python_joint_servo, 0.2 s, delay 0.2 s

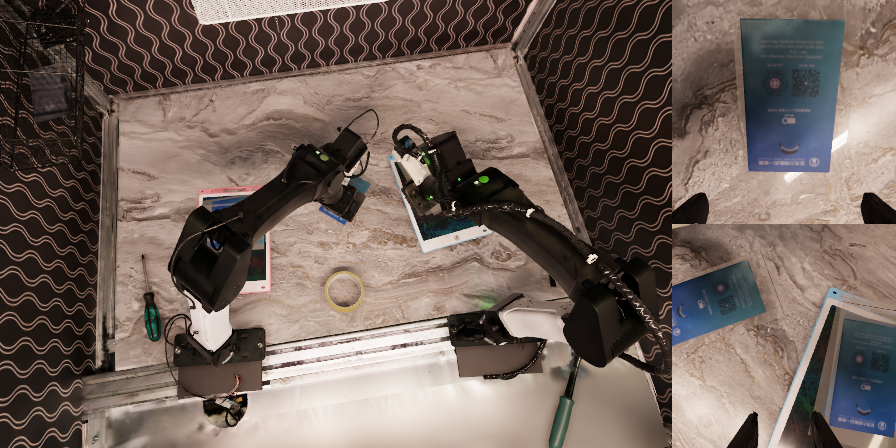R joints 28 80 56 -35 -3 -6, 304 -138 125, 42 28 -86, 56 -83 0, 31. L joints -42 113 87 -54 -1 -8, 306 32 72, 13 -9 -99, -56 -83 0, 92. Camera -25 36 918, 31 -1 -95, -7 -100 -2
right.servo_j([0.487, 1.403, 0.979, -0.614, -0.055, -0.103])
right.gripper.move(0.031)
left.servo_j([-0.739, 1.964, 1.510, -0.945, -0.019, -0.139])
left.gripper.move(0.092)

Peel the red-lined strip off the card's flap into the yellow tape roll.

right.servo_j([0.478, 1.375, 0.975, -0.577, -0.082, -0.119])
right.gripper.move(0.026)
